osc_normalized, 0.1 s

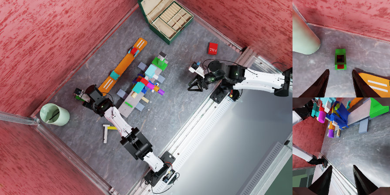R 160 -138 137, 45 73 -51, 24 -65 -72, 47. L 561 270 97, 69 19 -70, 28 -96 1, 51. Camera 149 255 1323, 13 -16 -98, -77 -64 0

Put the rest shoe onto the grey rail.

[0.000, 0.000, 0.000, 0.000, 0.000, 0.000, -0.05, 0.033, 0.009, -0.029, 0.001, -0.007, 0.008, -0.15]
